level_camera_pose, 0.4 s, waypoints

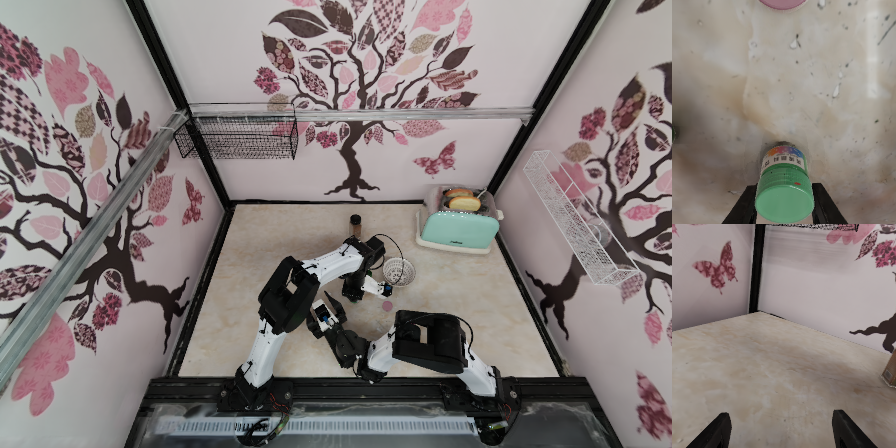R -69 768 351, -50 -2 87, 86 -17 49, 65. L 47 844 410, -2 100 -1, -25 -1 -97, 34. Camera 885, -1 76 65, 100 2 0
R483692338450498587586483549065 L512711353498600499475499403034

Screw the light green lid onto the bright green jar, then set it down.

R483692338450497586586484549065 L512713353499600499475499403018
